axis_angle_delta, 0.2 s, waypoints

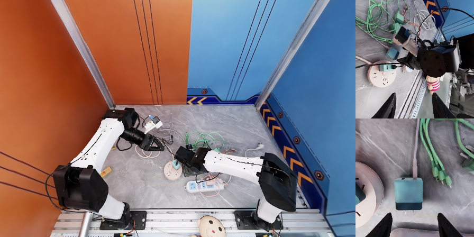R 217 -20 49, 25 1 -97, 20 -98 4, 62. L 247 140 237, -13 -81 -58, -57 -41 71, 49. Camera -57 57 793, 65 0 -76, 0 -100 0

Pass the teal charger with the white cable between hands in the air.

right position: 1.3 1.0 -1.6; rotation: 0.76 -0.64 0.12 3.3; gripper: 6.2
left position: 0.0 0.0 -0.1; rotation: 0.71 0.65 -0.28 0.6; gripper: 5.0
